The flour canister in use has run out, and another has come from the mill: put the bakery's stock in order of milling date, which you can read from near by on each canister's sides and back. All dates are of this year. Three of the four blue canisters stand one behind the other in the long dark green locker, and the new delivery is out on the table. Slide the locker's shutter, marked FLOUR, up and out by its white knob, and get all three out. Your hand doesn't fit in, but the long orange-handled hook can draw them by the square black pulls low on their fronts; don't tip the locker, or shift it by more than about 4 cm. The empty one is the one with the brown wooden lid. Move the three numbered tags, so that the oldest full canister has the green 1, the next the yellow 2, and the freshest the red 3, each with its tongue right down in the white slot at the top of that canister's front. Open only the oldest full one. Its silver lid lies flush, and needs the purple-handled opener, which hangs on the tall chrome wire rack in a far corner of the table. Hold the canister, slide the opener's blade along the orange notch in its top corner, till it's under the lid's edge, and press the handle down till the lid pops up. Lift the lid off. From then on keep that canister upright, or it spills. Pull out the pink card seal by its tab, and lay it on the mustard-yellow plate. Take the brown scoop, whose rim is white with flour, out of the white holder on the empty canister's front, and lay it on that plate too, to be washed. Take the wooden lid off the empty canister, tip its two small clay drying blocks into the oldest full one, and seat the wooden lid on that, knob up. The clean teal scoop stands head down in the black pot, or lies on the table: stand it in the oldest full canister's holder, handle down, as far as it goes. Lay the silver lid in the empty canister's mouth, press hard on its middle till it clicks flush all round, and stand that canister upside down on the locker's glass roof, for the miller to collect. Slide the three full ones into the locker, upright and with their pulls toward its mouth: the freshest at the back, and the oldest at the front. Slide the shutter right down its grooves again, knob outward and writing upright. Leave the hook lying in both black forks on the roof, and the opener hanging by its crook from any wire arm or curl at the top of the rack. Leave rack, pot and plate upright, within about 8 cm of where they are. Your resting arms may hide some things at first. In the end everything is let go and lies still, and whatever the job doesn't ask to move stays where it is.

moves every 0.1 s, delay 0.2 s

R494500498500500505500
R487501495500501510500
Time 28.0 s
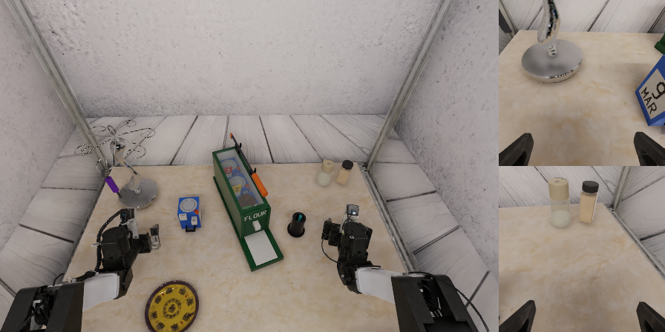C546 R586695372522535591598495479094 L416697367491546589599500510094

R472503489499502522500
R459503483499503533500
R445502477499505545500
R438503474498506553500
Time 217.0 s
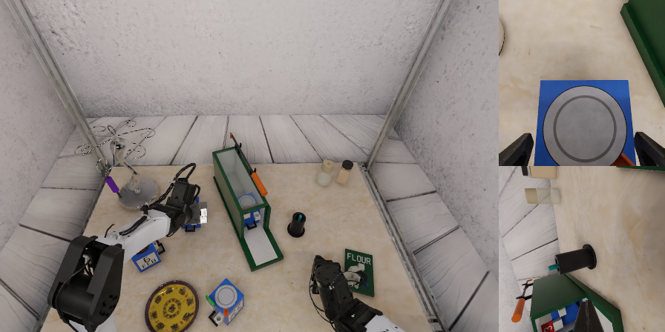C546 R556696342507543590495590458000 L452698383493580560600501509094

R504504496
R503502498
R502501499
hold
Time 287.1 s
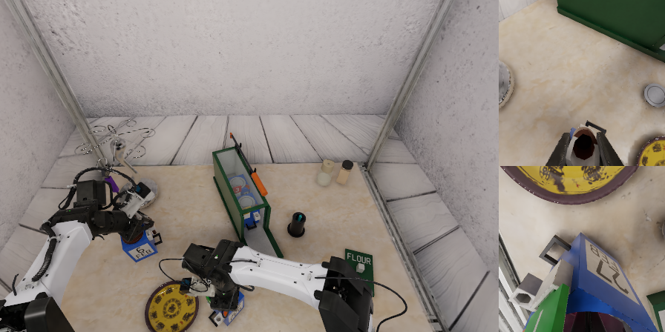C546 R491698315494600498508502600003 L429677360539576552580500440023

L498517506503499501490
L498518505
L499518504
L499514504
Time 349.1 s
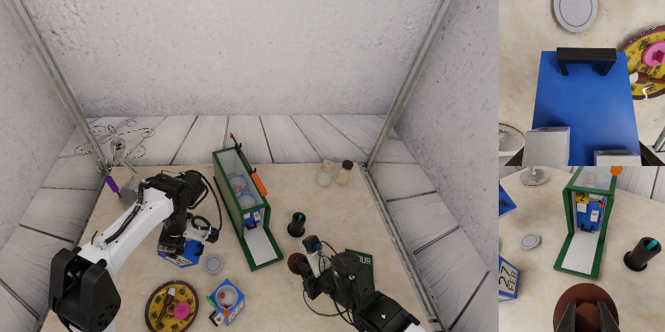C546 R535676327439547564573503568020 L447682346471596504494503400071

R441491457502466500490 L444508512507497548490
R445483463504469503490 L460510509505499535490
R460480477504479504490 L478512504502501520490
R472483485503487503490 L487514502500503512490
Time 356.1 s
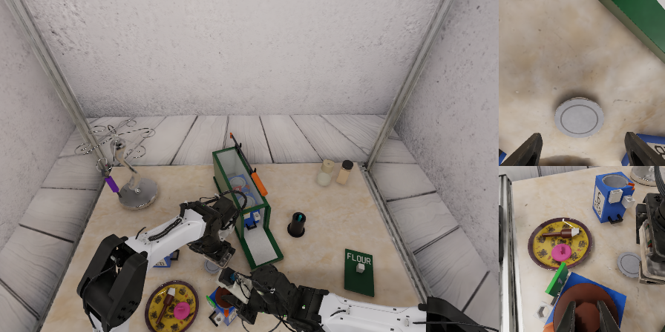C546 R491688314418552525531503595020 L478706345501600504585501447077

R499507500 L496525498497501502500
R499507500 L494523495496500503500
R499505500 L494518494496500503500
R499502501 L494516495496501503500
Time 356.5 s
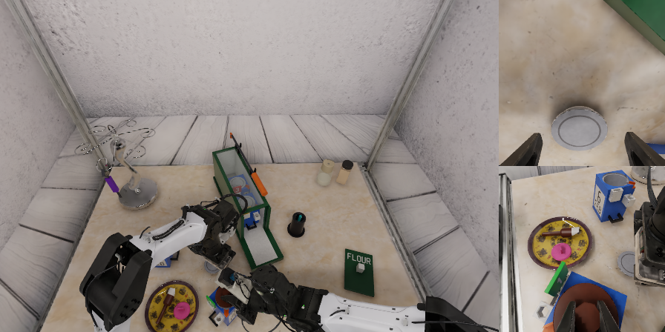C546 R491689314419553525531503595020 L478710345501600504584501446077

L494514495496501503500
L494514495496501503500
L495514495496501503500
L495514495496501503500
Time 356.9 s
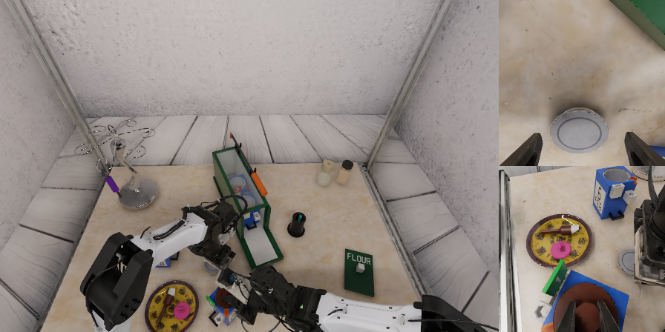C546 R491690314419553525532503595020 L478710345501600503584501446077

L495513495497501503500
L496508497
L498502499
hold
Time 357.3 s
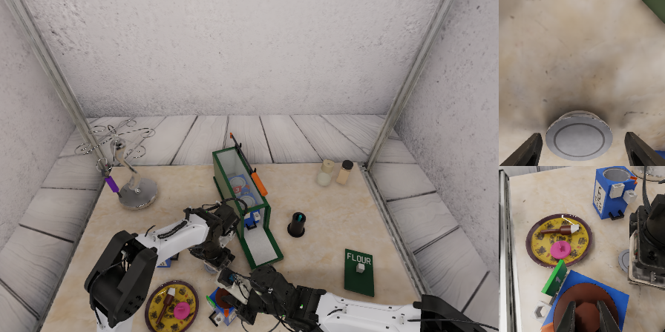C546 R491690314419553525532503595020 L476714343498600500584501445077

hold
R500499500500500500520 L500499501500500500460
R500499500500500500520 L500499501500500500460
R500499500500500500517 L500499501500500500460
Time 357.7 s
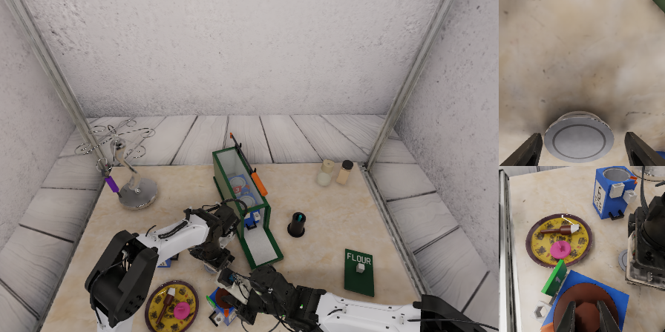C546 R491690314419553525532503595022 L477714343498600500583501445059

L500499501500499500460
L500499501500499500460
hold
hold
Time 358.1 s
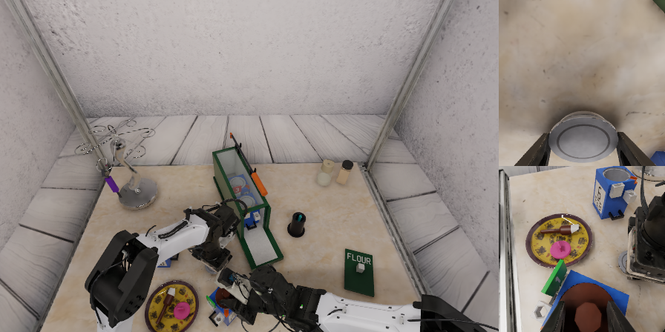C546 R491690314419553525532503595039 L477714343498600500583501445059

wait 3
R502499499
R504497498
R510494495
R515490493500500499500
R523488490498500497500
R529491487496500493500
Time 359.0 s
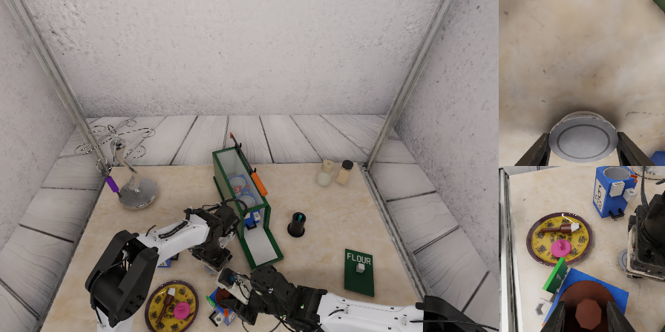C546 R492688314419553525532503595039 L477714343498600500583501445059

R522486491498500496500
R511476495500499500500
R504481499
R502489499
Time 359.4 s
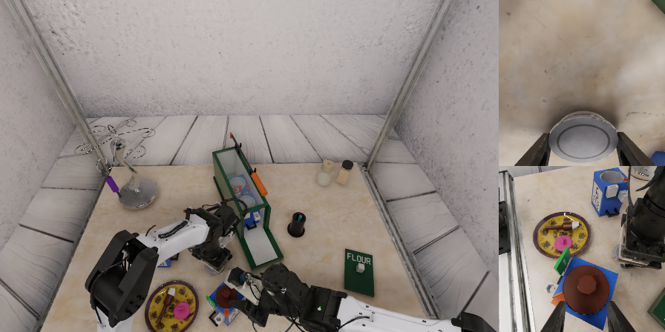C546 R498682312420555525533504594039 L476714343498600500584501445059

R502499498
R502502497
R502500498
R501500498
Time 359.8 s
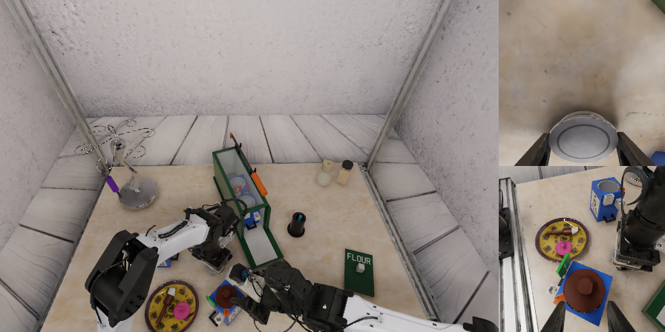C546 R498679312420554526533504594039 L477714343498600500584501445059

hold
hold
hold
hold
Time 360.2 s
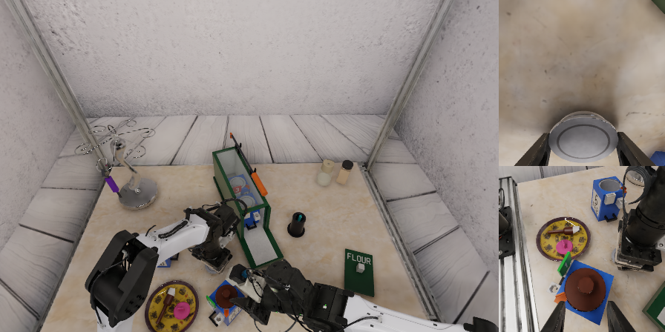C546 R498679312419554525532504595039 L476714343498600500584501445059

hold
R501502500
R501502500
R506502505501503501492 L499491498
R511502511501506501492 L498482497499500500490
R523503525503512503500 L488464494497498501490
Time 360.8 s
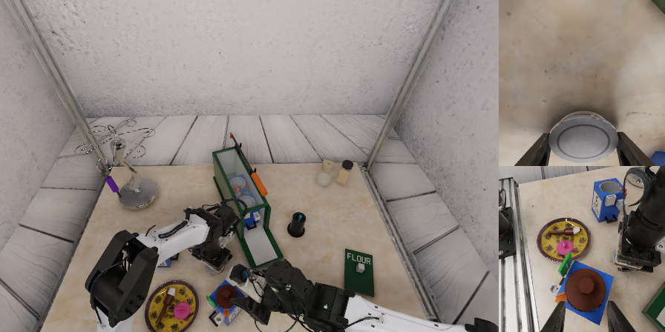C546 R499679312419553525532503595036 L476714343498600500584501445059

R530501536506516505500 L478447492496495502490
R541501549508522507500 L458433492497488502490
R546498557510524508500 L444425492497483502490
R550495563512526509500 L431429493497479502490
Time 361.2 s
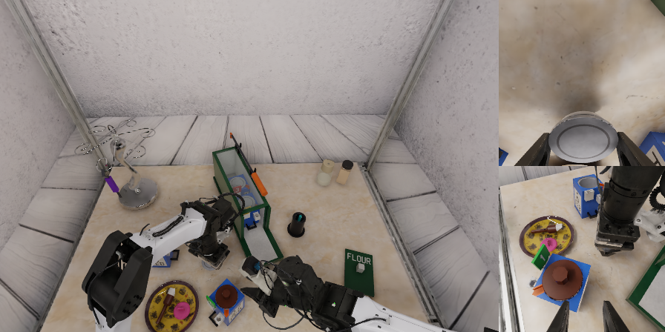C546 R508681321423551538545503589031 L472703344497600497586501449059

R551493564513527509500 L427437494496477502490
R551491564514526510500 L424458498497476501490
R552490564514527510500 L424474502499475500490
R554492565514527510500 L437489504501479500490
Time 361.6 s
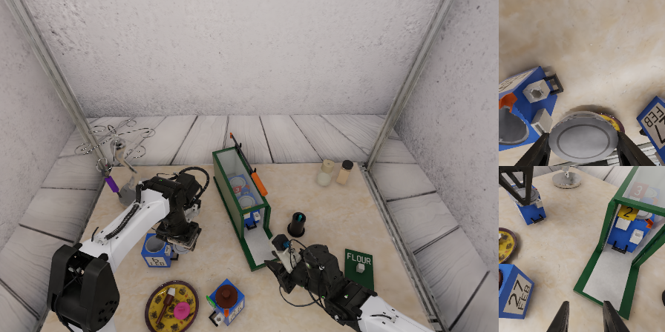C546 R526682341435541564570500571031 L449683347498600496597501474059

R554491564514527510500 L452496506503484499490
R549488558514525510500 L476504507505493499490
R545485552514524509500 L491511507506498499490
R532493536508518506500 L499513502504501500490
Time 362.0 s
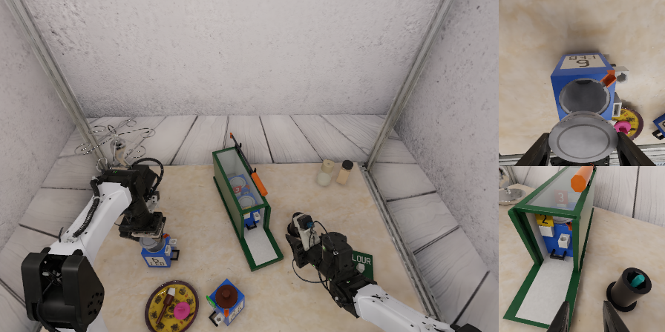C546 R543686360454533583587500548031 L429682348499600496600501498059

R523502524502513503500 L501510499503502500490
R512499515501507502500 L502503499503502500490
R506496511502505502500 L502500498503502500490
R503493509503504502500 L502498498503502500490
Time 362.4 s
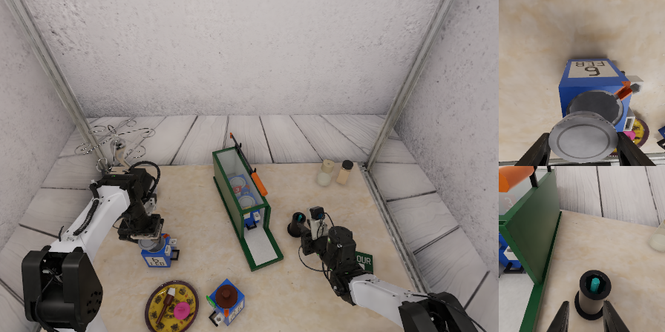C546 R551688367465531588593501537031 L429687349499600496600501498059

R502493508503503502500 L502498497503502500490
R502493508502503502500 L502497497
R501493507502503502500 L502496497
R501494506502503502500 L501496498
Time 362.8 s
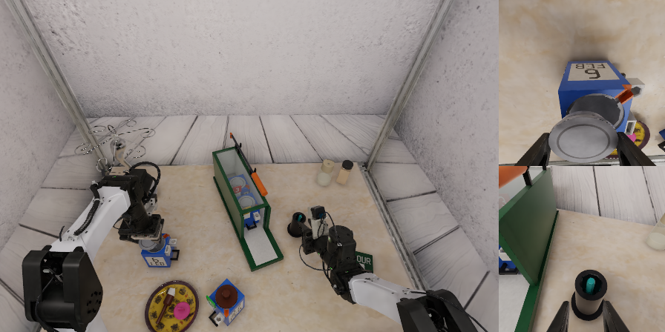C546 R551688368466530589593501536031 L429688349499600497600501498059

R501497504 L501497499
R501499502
hold
hold
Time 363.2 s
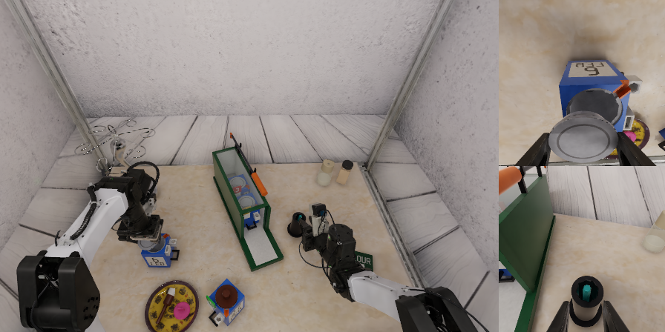C546 R552687370468529590594502533031 L429686349499600499600501498059

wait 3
R499502502 L503503501499500500490
R498505505502499500500 L505505501498501500490
R498508510 L507507502497502500490
R497510513503499500500 L508510503496502500490
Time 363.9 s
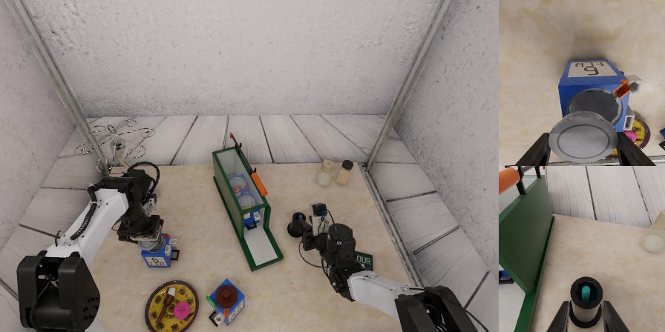C546 R552687370468528590594503533031 L429686348499600499600501497059

R496509513503499500500 L507511504496502500490
R496507513502499500500 L507512505496502500490
R496504512 L504508505
R495503513 L503505505
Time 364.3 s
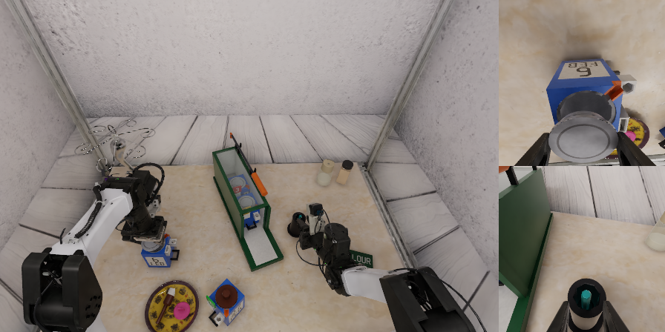C546 R551693374468528590594503533031 L431688348499600497600501494059

R496506510 L501504505
R496510507499499500500 L501503505
R498508503 L501503505
R498504501 L501503505
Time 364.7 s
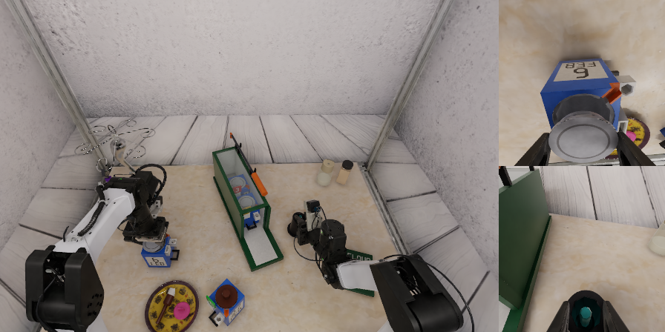C546 R550694378468528591594503533031 L432689348499600496600501494059

L501503504
R499502499 L501502503
R499503499
R499503499
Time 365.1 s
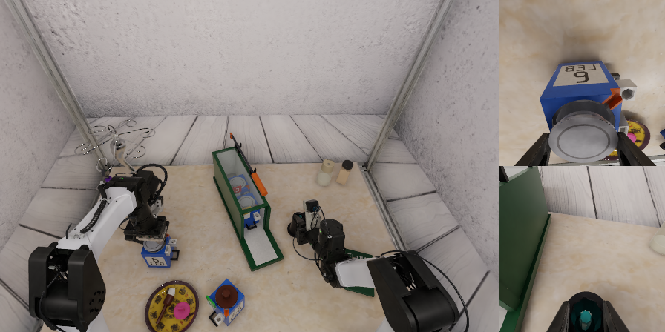C546 R550694378468528591594503533031 L432690349499600495600501493059

R499503499
R500503499
R500502499
R500502499
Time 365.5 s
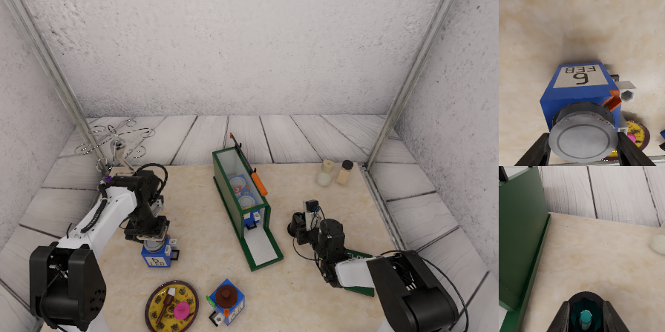C546 R550695379468528591594503533031 L432689350499600496600501493059

R499502499
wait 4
R500500499500500499468 L500502500499500500490
R500500499500500499468 L501505500
R501500499500500500488 L500507500497500500490
R501500499500500500491 L500507500497500500490
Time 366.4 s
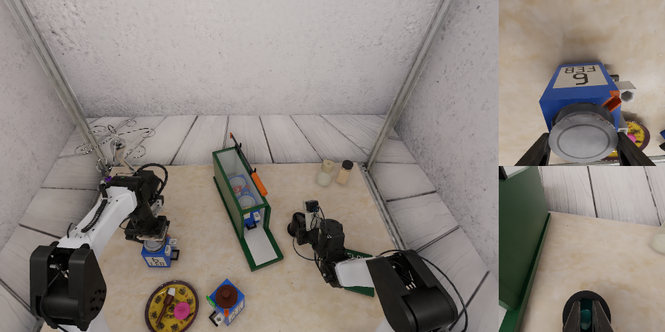C546 R550695378468528590594503533009 L432690350499600495600501493059

R501500499500500500491 L500505500
R500500499500499499491 L500502500
hold
hold
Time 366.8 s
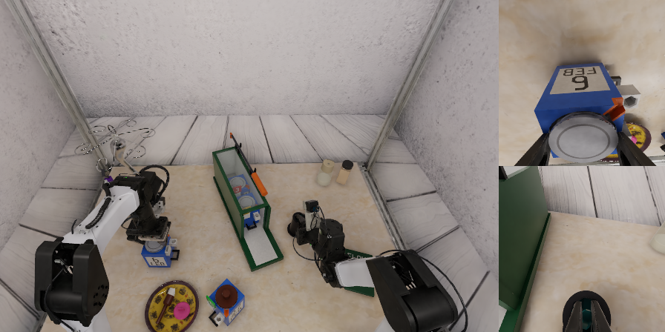C546 R550695378468528590594503533009 L432692350499600493600501493059

hold
hold
hold
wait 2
R500498499499500500491 L500500499500500500514
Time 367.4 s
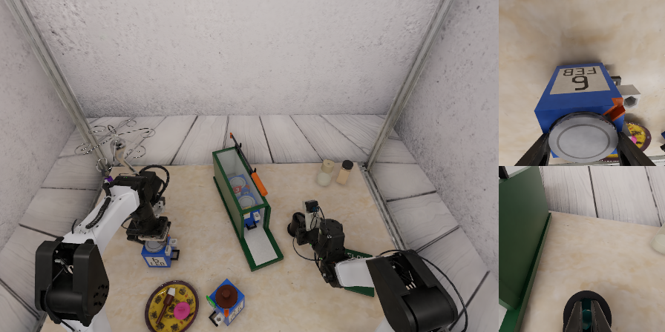C546 R550695378468528590594502533009 L432692350499600492600501493059

R500496499 L500500500500500500514
R500492500498500500491 L500500500500500500513
R500489500497500500491
R500484501 L499497500501500501500
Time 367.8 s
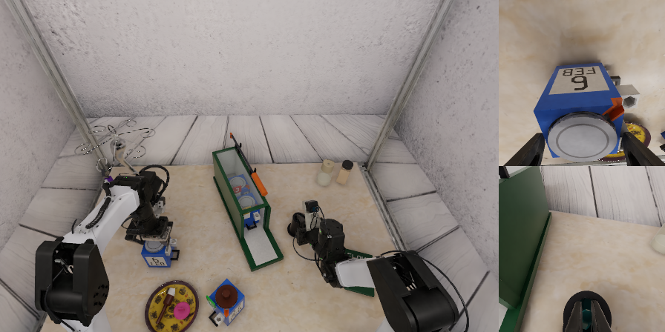C546 R550695378468529590594502533009 L432692350499600492600501493072

R500478502498500500491 L499495500502500501500
R500474502 L500489500504500501500
R501473502497501500491 L500483500506500500500
R501472502 L500481500507500500500
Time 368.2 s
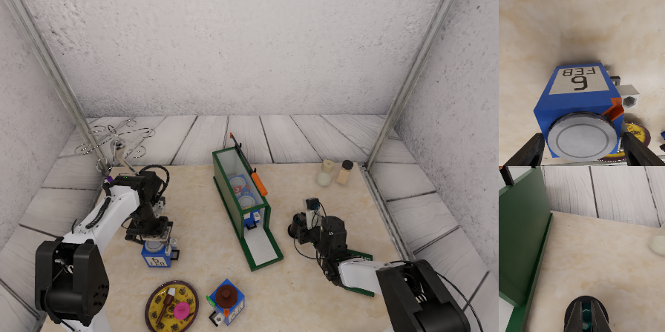C546 R550689377467530589594502534009 L432692350499600492600501493072

R501471502 L499479501508500500500
R501475500497501500491 L499482500506500500460
R502478499496501500491 L499487500505500501460
R501475502499501500491 L499490500504500501460
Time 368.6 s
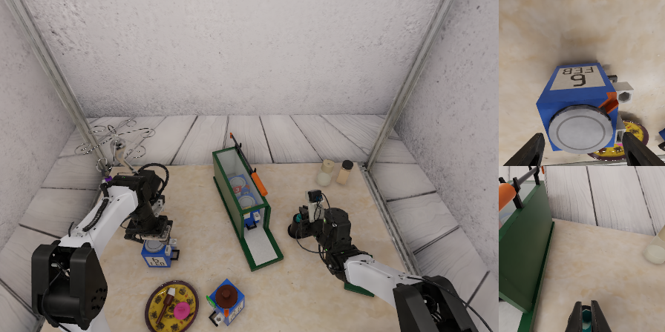C546 R550680377467531589594502534009 L433689350499600496600501493054

R500469506503501501491 L499491499503500501467
R500474506504501502491 L499491499503500501476
R500481505504501501491 L499491499503499500500
R501488504 L499492499503499500500
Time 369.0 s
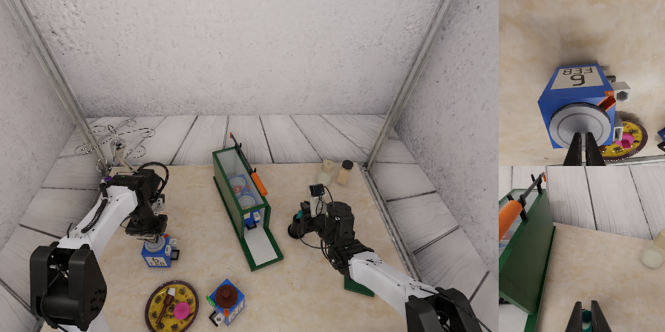C546 R550674378467530589594502534009 L433689350499600497600501493000

R501490504 L499494499
R501490504 L499498499
R501490504
R501490504 L499502499
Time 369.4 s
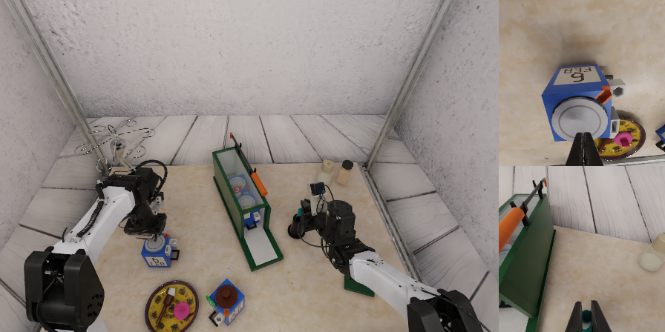C546 R550674378467530590594502534009 L433686350499600500600501493000

R501492503 L499502499
R501496501 L499502499
L499502499
L499502500
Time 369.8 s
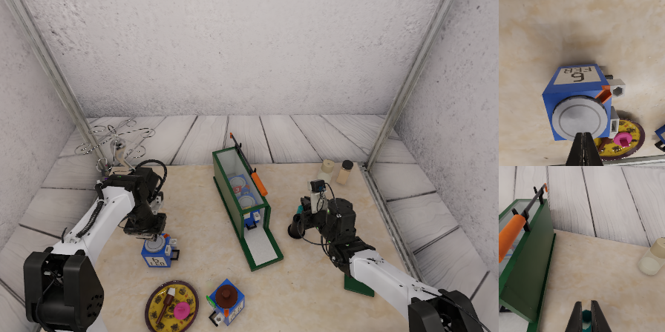C546 R549671379467528590594502534009 L433686350499600500600501493000

L499502500
L499502499
L499502500
L499502500
L500502500
L500502499
L500502499
L500502500
L500502500
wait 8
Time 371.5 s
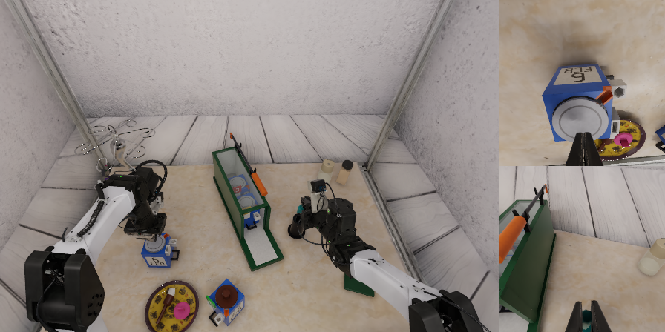C546 R549671379467528590594502534009 L433686350499600499600501493000

R500495498 L499503500
R501489497498500500491 L499507501
R504489490491501500491 L499511502501501500500
R507489484485503499491 L500514505
R514508464466508498491 L500514506503501500500
R521531445448512497491 L500514507503501500500
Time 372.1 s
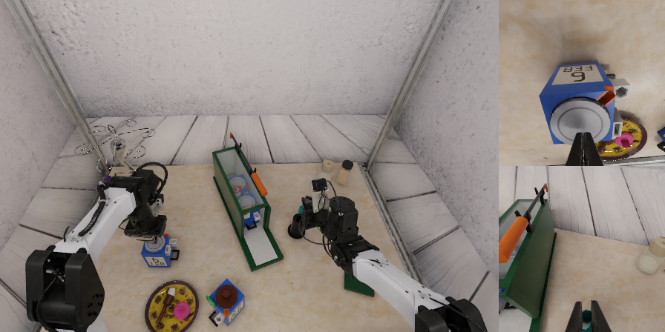C546 R550667376467532589594503533009 L433689349499600498600501493000

R524544435437515497491 L500513506503501500500
R525550428432516497491 L501515506
R520555435434515498491 L501518505
R518557442437515498491 L501522506
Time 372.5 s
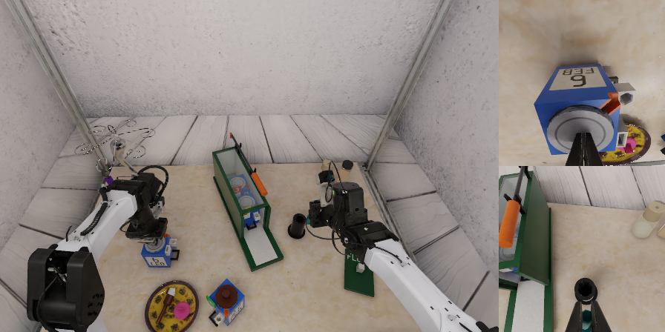C546 R555666365477566571597513519009 L433691350499600499600501493000

R515556445439515499491 L500525506
R512552446440514500491 L500526505
R510552451443514501491 L500530505
R507554454445513502491 L500534505
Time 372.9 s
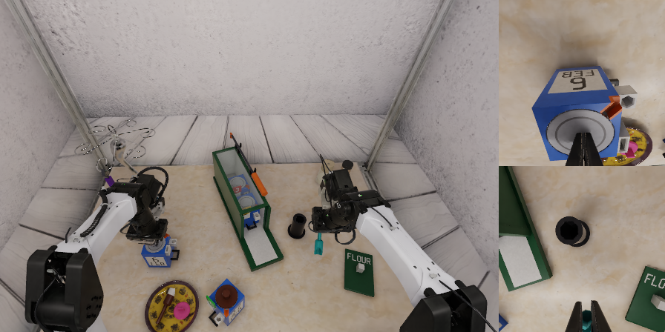C546 R560679355489595528599512496009 L433692350499600501600501493000

R505556463452511502491 L500538505
R503555470460510502491 L500542505
R501545482474506502491 L500543506
R500537490484504502491 L501545507
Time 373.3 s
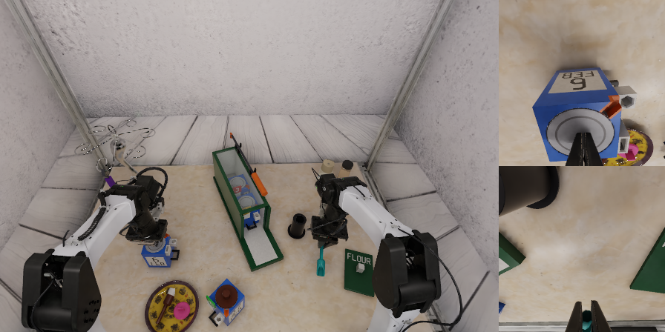C546 R563697349492598484598505480009 L433692350499600503600501493000

R498529495492502502491 L500542505497501501500
R498529497495501502491 L500542503496501501500
R498527493494500502491 L500542503496501501500
R499525490493500502491 L500541503495501501500
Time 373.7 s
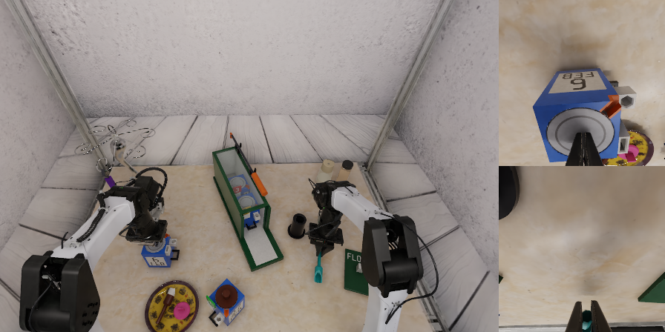C546 R563706350491597478597504477009 L433692350499600505600501493000

R499521488492500502491 L500541503495501501500
R499518487492500501491 L500541503495501501500
R499514486492500501491 L500541503495501501500
R500512486492500501491 L500541503495501501500
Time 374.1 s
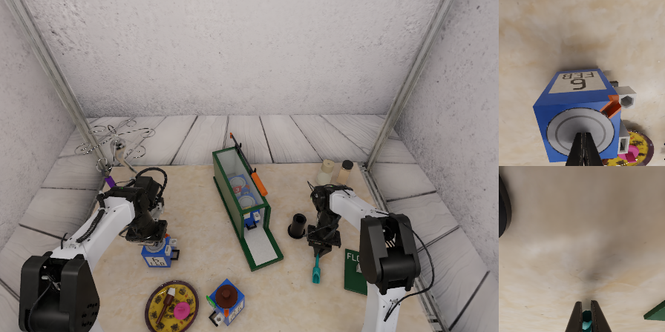C546 R563710351491598480597504477009 L433692350499600505600501493000

R500510485491500501491 L500541503495501501500
R500509485491500501491 L500542503495501501500
R500509485491500501491 L500541503495501501500
R500509485491500501491 L500541503495501501500
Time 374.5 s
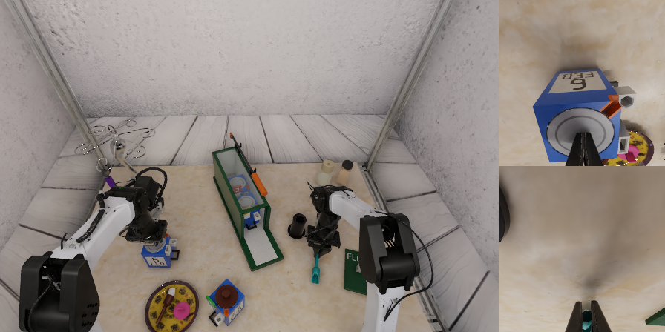C546 R563711351491598480597504477009 L433692350499600505600501493000

R500509485491500501491 L500541503495501501500
R500508487492499501491 L500541503495501501500
R500504490495499500491 L500542503495501501500
R500500494 L500542503495501501500
R500497498 L500541503495501501500
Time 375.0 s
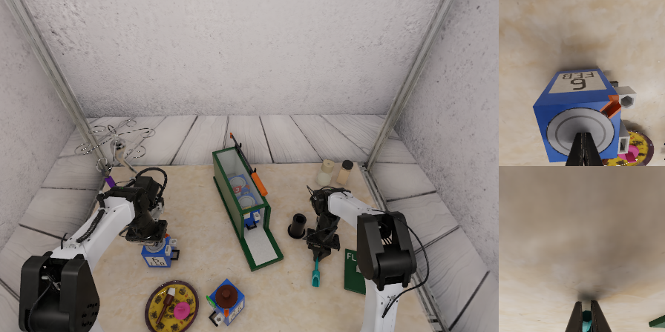C546 R563714348490596473597503476009 L433692350499600505600501493000

R500497499 L500541503495501501500
R500497499 L500541503495501501500
R500497500 L500541503495501501500
R501497501 L500541503495501501500
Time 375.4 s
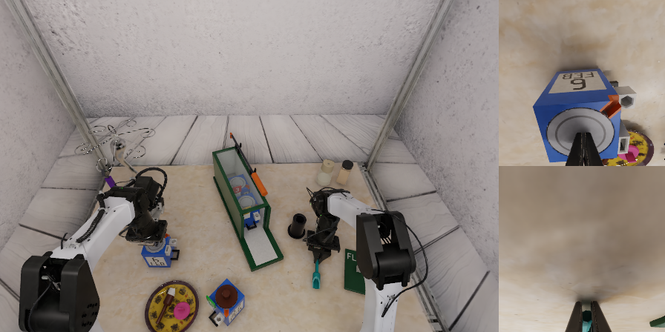C546 R563714347490595472597503477009 L433692350499600505600501493000

R501497501 L500541503495501501500
R500497502 L500542503495501501500
R500497501 L500541503495501501500
R500497502 L500541503495501501500
R500497502 L500541503495501501500
R500497501 L500541503495501501500
R500497502 L500541503495501501500
R500498501 L500542503495501501500
L500541503495501501500
L500541503495501501500
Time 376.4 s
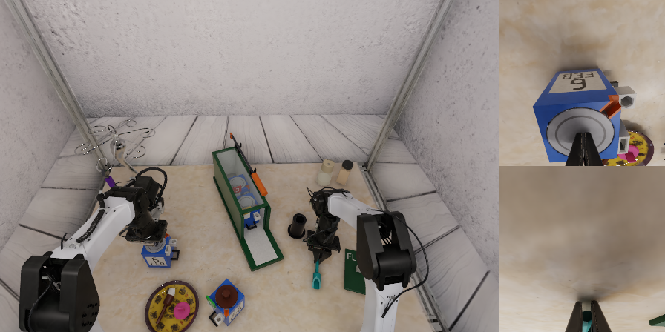C546 R563713347490596472597503477009 L433692350499600505600501493000

L500542503495501501500
L500542503495501501500
R500500500500500500518 L500538502495501501500
R500500500500500500518 L500535501494501501500
R500500500500500500515 L499528499494501501500
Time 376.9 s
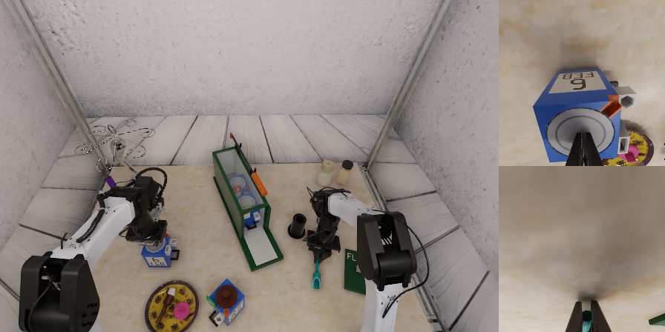C546 R563713347490596472597503477012 L433692350499600505600501493000

L499523497493501501500
R500499501 L499517496492501501500
L499514495492501501500
R500494502 L499508496493501501500
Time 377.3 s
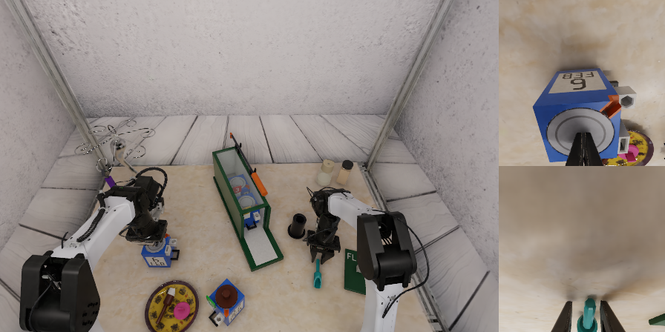C546 R563713347490596472597503477026 L433692350499600503600501493000

R501488502499500500500 L499502496494501501500
R502478503498500500500 L499494496495501501540
R502470504497500500500 L499486496496501501540
R502465500502500499500 L499478494496501501525
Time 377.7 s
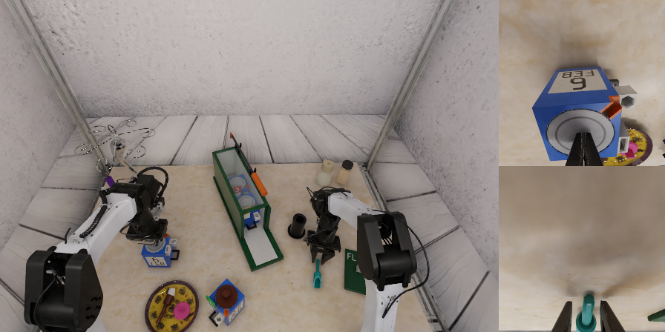C546 R563711347490595471597503477026 L433692350499600499600501493015

R502463495506500498500 L499471494497501500500
R498471497529502493518 L500474501501501500500
R495481502549505489518 L501479506503501499500
R491488498560507487510 L501487506503501499500
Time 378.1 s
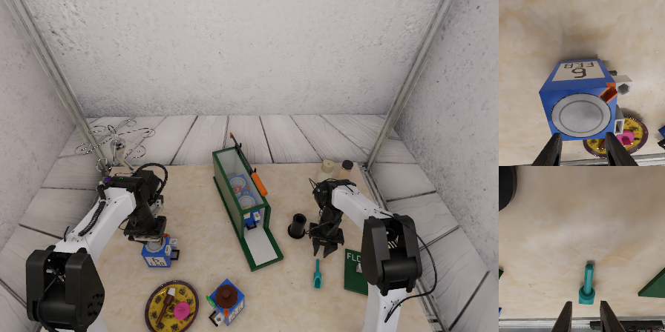C546 R564700347491597479597504477034 L432686349498600496600501493040

R488487508567509488500 L501491505503501500500
R491491509566512488500 L501494503
R493494502563514489500 L501495503
R498492502560518492500 L500495503
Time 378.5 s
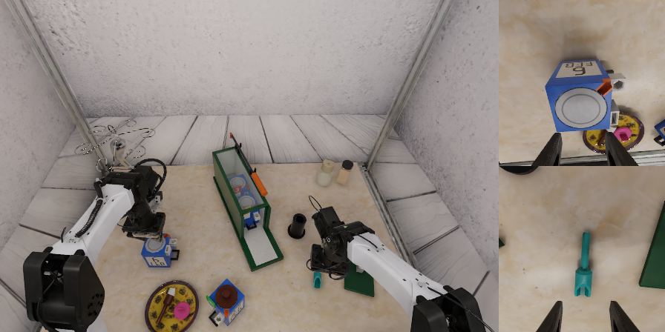C546 R561699332501595532598505482044 L432684349498600498600501493040

R501485505560522496500 L500495503
R499493502540513497500 L500495503
R494505494520502497500 L500496503
R495502498510500499500 L500497502
